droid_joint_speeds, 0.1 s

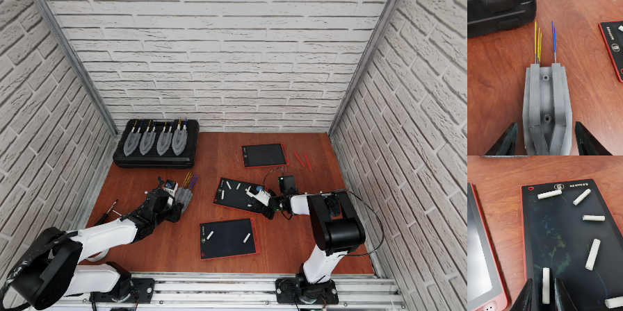R joints 9 97 37 1 -42 -49, 309 -147 33, 27 71 -65, 93 -36 -1, 21. L joints -28 75 24 6 -10 -8, 296 174 65, 69 -19 -70, -28 -96 -2, 57. Camera -134 -58 910, 63 0 -78, 0 -100 1

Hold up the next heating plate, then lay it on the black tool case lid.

[0.00, 0.00, 0.00, 0.00, 0.00, 0.00, 0.77, 0.00, 0.02, 0.01, 0.02, -0.01, 0.00, 0.38]
